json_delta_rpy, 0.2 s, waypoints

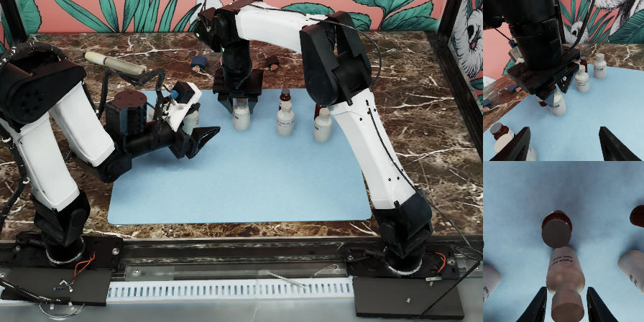R 354 -2 64, 11 -6 -99, -8 -100 5, 40. L 262 70 112, 64 -75 -18, -77 -61 -18, 69. Camera -576 -33 862, 69 2 -72, 3 -100 0

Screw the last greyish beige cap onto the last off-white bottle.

{"right": {"position": {"x": 8.2, "y": 1.8, "z": 18.9}, "rotation": {"roll": 1.9, "pitch": -1.6, "yaw": 29.2}}, "left": {"position": {"x": 0.0, "y": 0.0, "z": -0.1}, "rotation": {"roll": 0.1, "pitch": 0.1, "yaw": 0.0}, "grip": 0.76}}
